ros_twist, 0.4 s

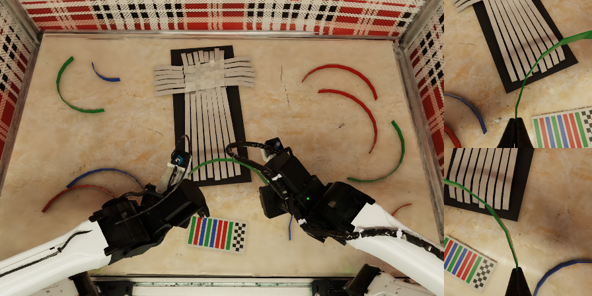R 220 -107 124, 43 24 -87, 33 -94 -10, 1. L 214 96 131, 60 -15 -79, -31 -95 -6, 1. Camera -2 8 859, 40 -1 -92, -1 -100 1

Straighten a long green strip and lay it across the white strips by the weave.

right_twist: {linear: {x: 0.002, y: -0.044, z: -0.018}, angular: {x: -0.09, y: -0.07, z: 0.75}}
right_gripper: {position: 0.000}
left_twist: {linear: {x: 0.008, y: 0.050, z: -0.018}, angular: {x: -0.01, y: 0.01, z: -0.73}}
left_gripper: {position: 0.000}
